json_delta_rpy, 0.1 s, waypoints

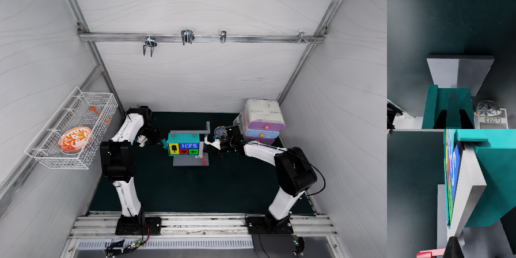R 334 -14 135, 8 88 -47, 100 -7 4, 0. L 369 229 147, -1 -42 -91, 100 1 -2, 10. Camera -125 64 865, 64 -2 -76, -1 -100 1

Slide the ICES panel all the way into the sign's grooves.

{"right": {"position": {"x": 8.1, "y": 9.5, "z": -1.4}, "rotation": {"roll": -0.3, "pitch": -1.5, "yaw": 0.1}}, "left": {"rotation": {"roll": -0.2, "pitch": -0.3, "yaw": -0.3}, "grip": 0.00}}
